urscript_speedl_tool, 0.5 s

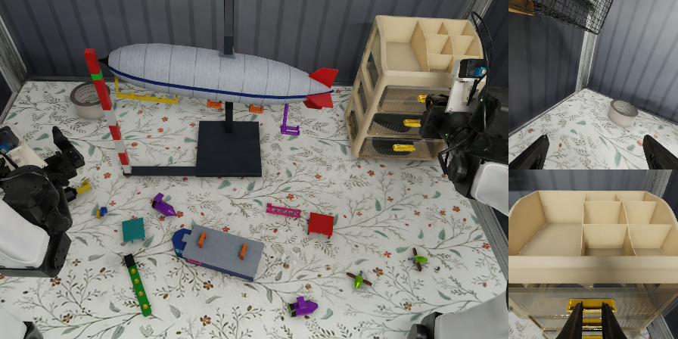R 377 478 572, 1 23 97, 100 -1 -1, 15. L -384 544 484, -47 -3 88, 87 -19 46, 88. Camera 696, 4 78 63, 100 -5 0

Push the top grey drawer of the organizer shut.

speedl(in_tool([0.005, 0.001, 0.011, 0.00, 0.00, 0.00]), a=5) # right
rq_move(215) # right
speedl(in_tool([0.000, 0.000, 0.000, 0.00, 0.00, 0.00]), a=5) # left
rq_move(0) # left
